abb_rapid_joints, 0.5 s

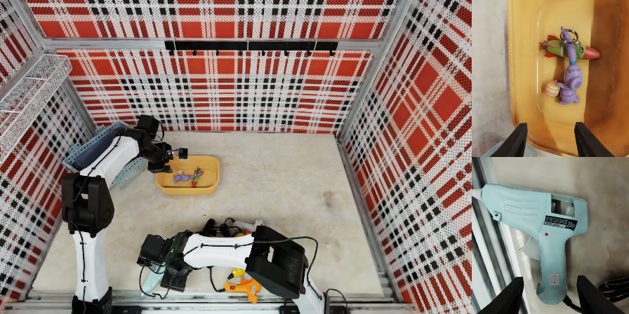R joints 74 116 82 -44 -1 -7, 116 108 35, 3 22 -97, 99 -17 -1, 55. L joints -10 127 112 -55 15 79, 497 177 104, 28 -30 -91, -96 -3 -29, 48. Camera -116 -71 894, 64 -1 -77, 0 -100 1
T_ROB_R: MoveAbsJ [74.1,116.1,82.1,-43.7,-1.4,-7.4], vmax, fine, tool0;
T_ROB_R: g_MoveTo 55.2;
T_ROB_L: MoveAbsJ [-9.6,126.6,111.6,-54.9,14.6,78.8], vmax, fine, tool0;
T_ROB_L: g_MoveTo 48.0;

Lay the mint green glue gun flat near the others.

T_ROB_R: MoveAbsJ [74.2,117.1,80.4,-41.1,-1.2,-6.9], vmax, fine, tool0;
T_ROB_R: g_MoveTo 55.3;
T_ROB_L: MoveAbsJ [-16.3,121.0,114.1,-68.9,11.7,73.3], vmax, fine, tool0;
T_ROB_L: g_MoveTo 48.7;
